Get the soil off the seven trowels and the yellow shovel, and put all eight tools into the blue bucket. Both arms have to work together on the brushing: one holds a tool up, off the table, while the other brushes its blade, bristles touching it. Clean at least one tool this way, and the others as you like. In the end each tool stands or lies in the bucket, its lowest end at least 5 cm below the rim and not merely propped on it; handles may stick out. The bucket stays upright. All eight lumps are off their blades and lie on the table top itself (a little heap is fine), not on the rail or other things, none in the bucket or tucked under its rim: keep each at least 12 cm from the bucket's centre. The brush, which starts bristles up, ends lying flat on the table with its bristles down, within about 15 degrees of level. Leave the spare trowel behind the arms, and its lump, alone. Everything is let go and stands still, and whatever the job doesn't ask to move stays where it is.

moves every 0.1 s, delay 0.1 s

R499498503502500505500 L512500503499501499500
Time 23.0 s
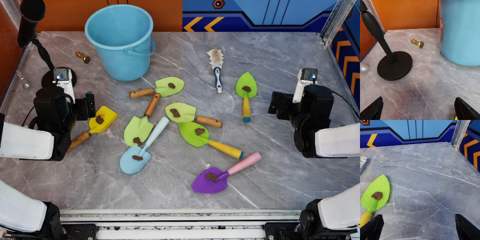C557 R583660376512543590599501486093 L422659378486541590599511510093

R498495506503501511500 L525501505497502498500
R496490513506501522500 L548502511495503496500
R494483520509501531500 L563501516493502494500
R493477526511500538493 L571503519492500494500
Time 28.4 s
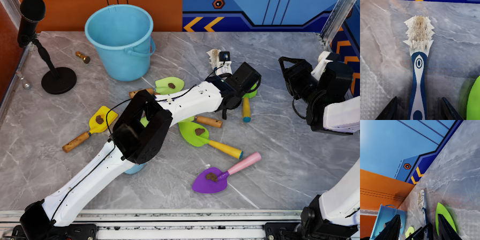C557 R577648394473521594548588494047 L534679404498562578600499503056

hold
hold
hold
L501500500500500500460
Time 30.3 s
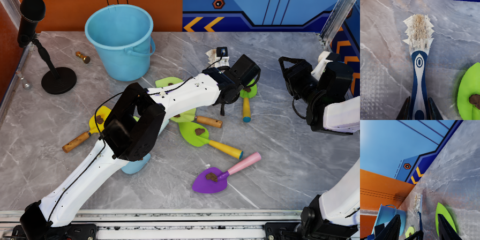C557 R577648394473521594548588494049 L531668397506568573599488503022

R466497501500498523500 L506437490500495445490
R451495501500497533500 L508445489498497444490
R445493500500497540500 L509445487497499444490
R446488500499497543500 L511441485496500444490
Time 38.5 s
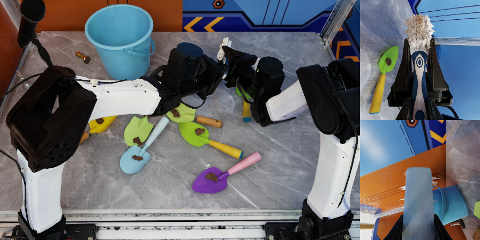C557 R531645403451503587472594481032 L532639383571535561531407518025

L499499502500499501521
R503500501 L508501491499505500500
R503501501 L515502484498508500500
R503501501 L516502483498508500500
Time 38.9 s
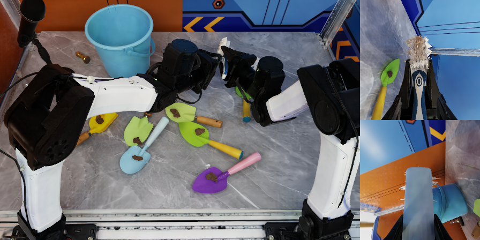C557 R531644403450503586472594481032 L527639388565534568530406518046

R503501501 L513502486498507500500
R503501501 L508502491498505500500
R502501501 L497499492498503500500
R502501501 L490496490
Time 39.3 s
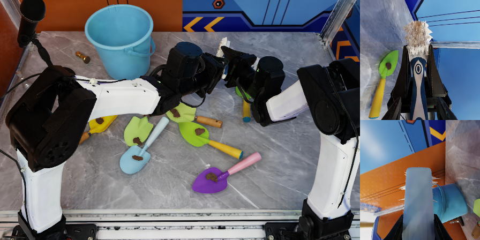C557 R531644403450503586472594481032 L531639384570535563531407518046

R502501501 L476492484499501504500
L463487477500501509500
L456486485500504518500
L455489496500507525500
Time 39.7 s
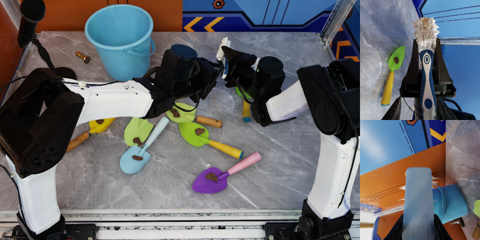C557 R531644403451503587472594481032 L524637379569541560538409518046

L456504504498510532500
L459516505495513537500
R500502500 L460525499492517539500
R500502500 L461534495490519541500
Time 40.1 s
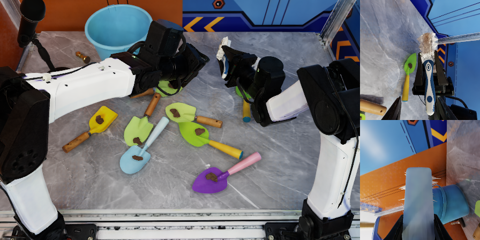C557 R531644403451502587472594482032 L514633384560558554564424511046

R500502500 L459550490487521542505
R499502500 L457558485485522543505
R499502500 L455557483485524542505
R500502500 L454550484485525540500
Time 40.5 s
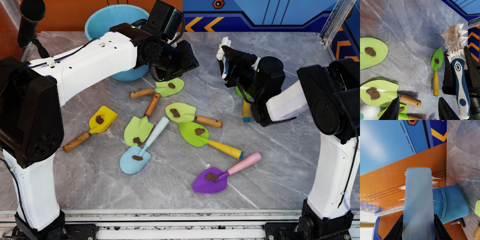C557 R531644403451502587472594482032 L505644384544582537588453500051

L451544486485527537500
L448540488485528536500
R499502500 L444539489484529534500
R499502500 L443537489482530533500
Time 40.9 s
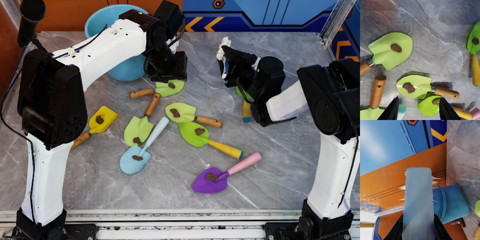C557 R531644403451502587472594482032 L496655385524595519596481478052

L449530487483526528500
L456524485484522523500
L467514483488514516500
L477507485491508511500
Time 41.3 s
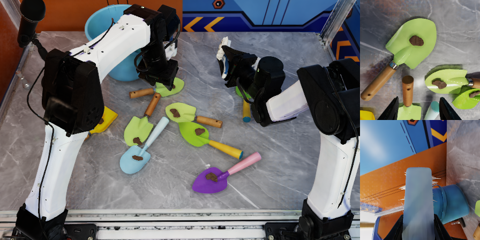C557 R531644403451502587472594482032 L486663385507600505590496458052

L483504488494503508500
L486503492495501506500
L487505493496500506500
L487505493496499505500
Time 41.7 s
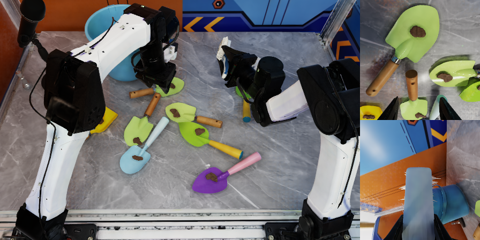C557 R531644403451502587472594481032 L484662383504600502589497454052

L489505494496499504500
L491505496497499503500
L495505496498499502500
L498503497
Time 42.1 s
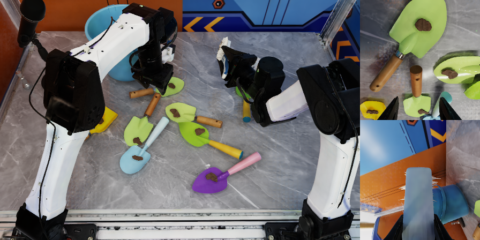C557 R531644403451502587472594481032 L482663383501600500589499455052

L500503497
hold
hold
L502498501
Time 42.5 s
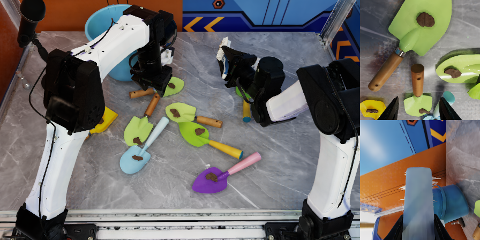C557 R531644403451502587472594481032 L481664381500600499589499455052

L502497502
L502497502
L502497501
L502498501
L501497501
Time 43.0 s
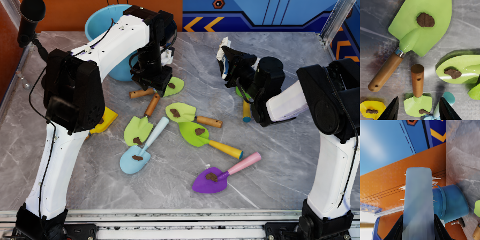C557 R531644403451502587472594481032 L481664382500600499589499455052

L501498500
L501498500
L501498500
L500498500
L500498500
L500498500
L499507499501499501500
L498517499501499503500
L497527499502499503500
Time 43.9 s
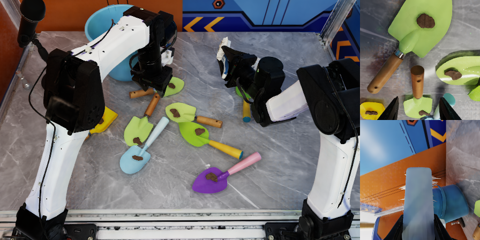C557 R531644403451502587472594481032 L481667381499600498589500455052

L498530502504499503500
L501525505505499502500
L503515508506500500500
L504507510506500499500
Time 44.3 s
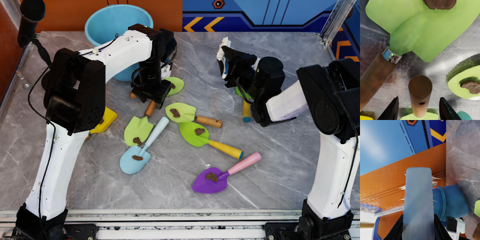C557 R531644403451502587472594481032 L479677380496600498590502456052

L502506507504500499500
L501504505503500500500
L500503503
L500502502
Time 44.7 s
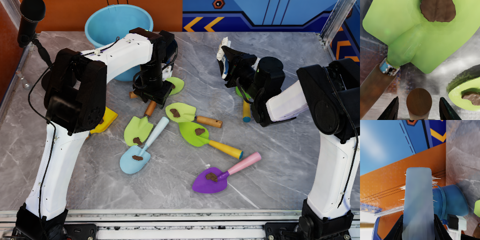C557 R531644403451503587472594481032 L480679381497600500590503456052

hold
hold
hold
hold
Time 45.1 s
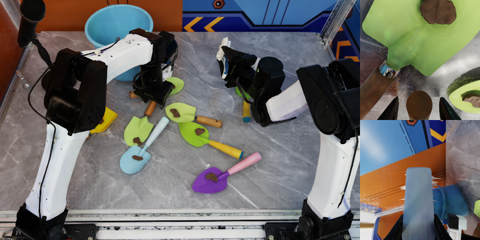C557 R531644403451503587472594481032 L480679381497600501590503456052

hold
hold
hold
hold
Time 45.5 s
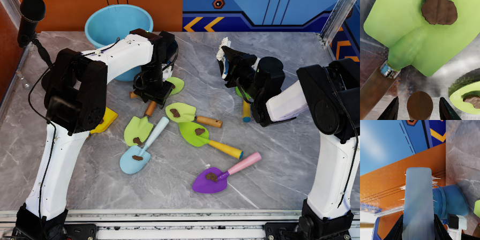C557 R531644403451503587472594481032 L480679381497600501590504456052

hold
R499501492500500495490 L500500500500500500460
R497502484500499489490 L500500500500500500460
R494504469500497476490 L500500500500500500468
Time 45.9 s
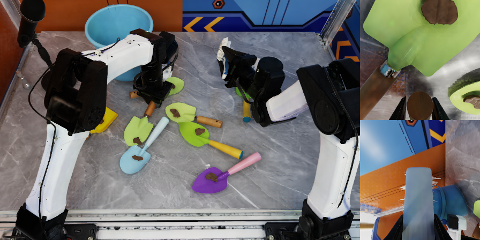C557 R532647402451506587474594480032 L480679381496600501590504456022

R490499457502495467490 L500499500500500500479
R487493451504491461490 L500494500500500500479
R488497450505489458490 L500489500500500500479
R492509450503487456490 L500472500
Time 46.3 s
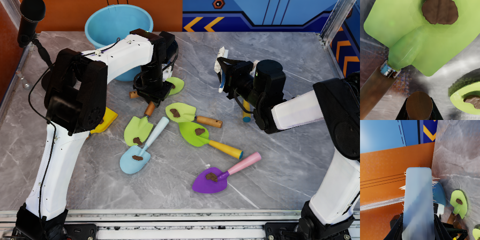C557 R527643389448519584506598482032 L480679381496600501590504456022

R494519449500485454490 L500454500
R495522449500482454490 L502444499503495500490
R495521449500480455490 L501445493504490502490
R496521448501478456490 L501460482506480505490
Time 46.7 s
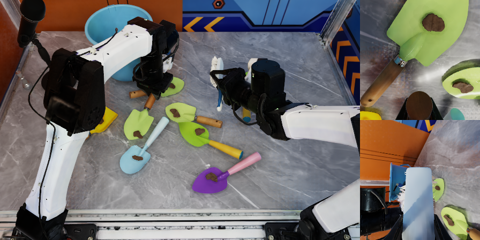C557 R524645375447538576547587489032 L481668382496600504591505459022

R497521448501476457490 L502473477509473506490
R498518450502474459490 L502483475513467506490
R498513453502473461490 L502488478516464505490
R497507456504471464490 L502489486519463502490
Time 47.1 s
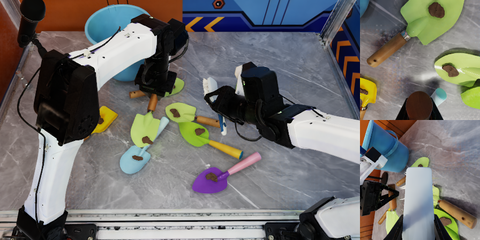C557 R521651360448559562578562506032 L483662372487599510598514484022

R497504457505469465490 L502489492522463500490
R498504456505467467490 L501489497519470499490
R499504457505467468490 L500490501516476498490
R499503457505466469490 L499491506511484498490
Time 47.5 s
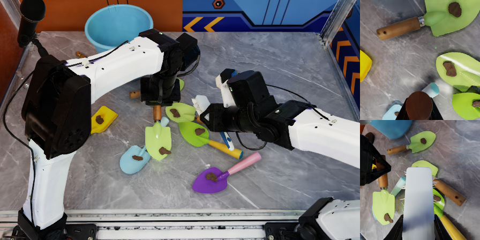C557 R518652347452573548587535535032 L484660368482596521598515514022

R500502458505465470490 L497493506508490499490
R500501460505464472490 L497494506505495500490
R501502461504463473490 L497494505504497500490
R502503462504463475490 L497494504503498500490
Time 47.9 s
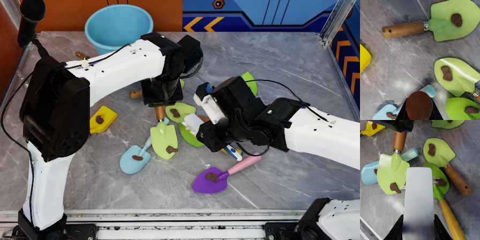C557 R515652336458583535575510566032 L484660368482595524597513522022

R503505463503464475490 L497494504503499501490
R505506470502471480490 L497495502
R505504478501477484490 L498496502
R507501487501486490490 L498498501
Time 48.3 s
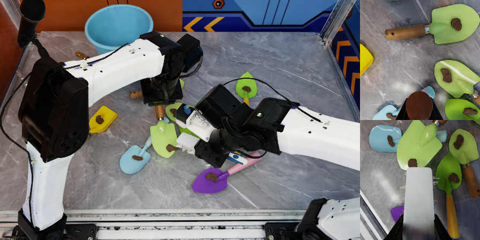C557 R514654327465590525551496586032 L484658369481595527596513523022

R505499492500492494490
R504498495500496497490
R503497496500497498490
R502497496
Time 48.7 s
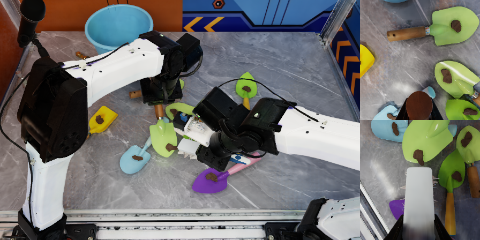C557 R515654326468592524546493588032 L484658369481594527596513523022

R502497496
R501497497
R501497498
R500497499
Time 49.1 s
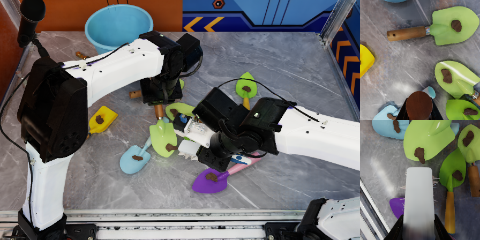C557 R515654325469592523545493589032 L484658369481594527596513523022

R500498499
R500498499
R500498500
R499498500
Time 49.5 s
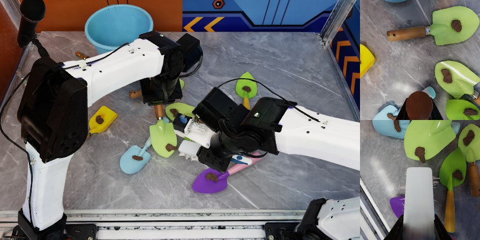C557 R516654325469592523545493589032 L484658369481594527596513523022

hold
hold
hold
R489502505501501498490
R479504509502501497490
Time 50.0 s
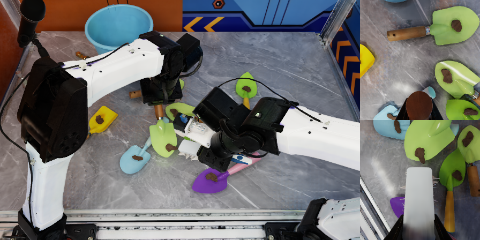C557 R515653325468592523544493589032 L484658369481594527596513523022

R467508515503503495490
R463513519504505494490
R466517521504505496490
R472519521504505498490
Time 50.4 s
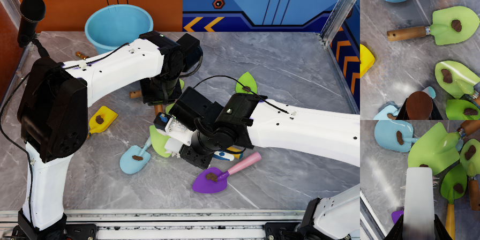C557 R503656328473593525542488590032 L484658369481594527596513523022

R485520517503505499490
R493520513502504500490
R497514508501503501490
R499511506501503500490
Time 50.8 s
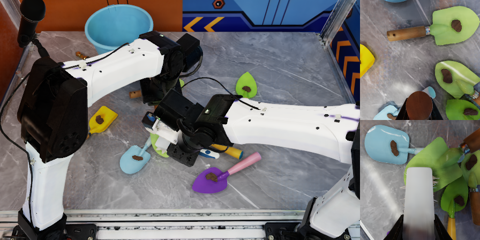C557 R499659332473592528544486589032 L484658369481594527596513523022

R502512503500503499490
R504513501499503498490
R505514502499503498490
R505514501499503497490
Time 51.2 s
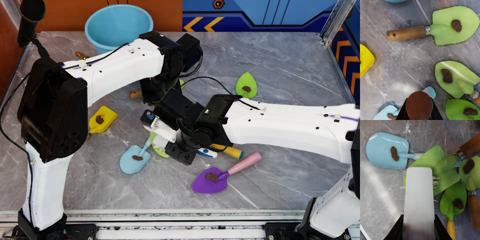C557 R498659333472591529545486588032 L484658369481594527596513523022

R509514499499502497490
R511511496
R518511492
R525511487498500498490 L502499498
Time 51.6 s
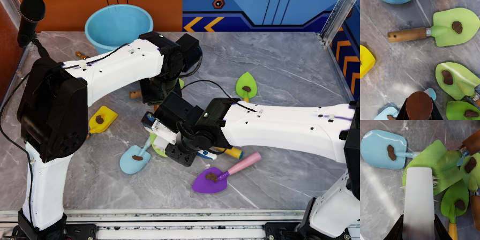C557 R499662333472591530546485588032 L483659370480594528596513524022

R530510485498500497490 L502499498
R529507486 L502499498
R531509485497500497490 L500498499
R535513484497500495490 L498498500
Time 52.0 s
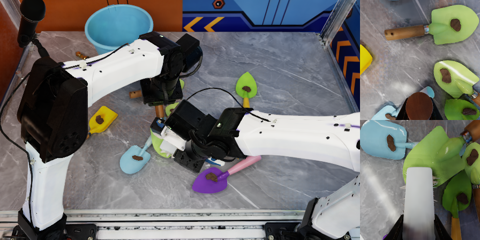C557 R505663329470590531546485587032 L484659369481595527596512523022

R537513482496500495490 L499498500
R537509482497500496490
R538493480 L503499501
R540480477 L504499503
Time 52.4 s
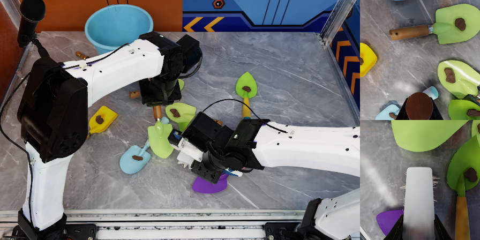C557 R517668324476593529547485587032 L483659369479594526596515523022

R540476476 L504499503
R540479475 L503500502
R530491481497497497490 L502500502
R520500487496497496490 L502501502
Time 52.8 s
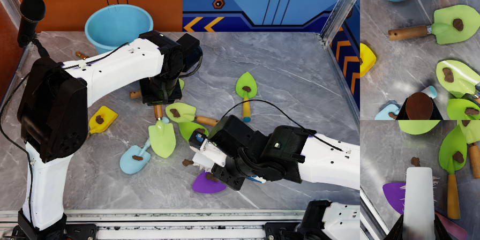C557 R527659318471590532548484586032 L483658369480594526596514523022

R512505491496498496490 L501501502
R508504493497498497490
R505503495498498498490
R504502495498498498490
